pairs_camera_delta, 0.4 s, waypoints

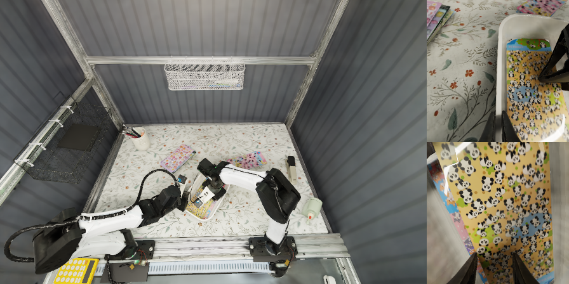R -12 264 864, -19 63 75, -71 -62 34, 40. L -128 249 843, 42 -8 90, 87 31 -38, 6. Camera 876, 0 -64 -77

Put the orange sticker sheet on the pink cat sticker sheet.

R: position x=-4 y=-9 z=-15 rotation rx=-3.8 ry=-14.2 rz=+2.2 grip=-6 | L: position x=+2 y=+2 z=-1 rotation rx=-0.5 ry=+1.4 rz=+1.6 grip=-6
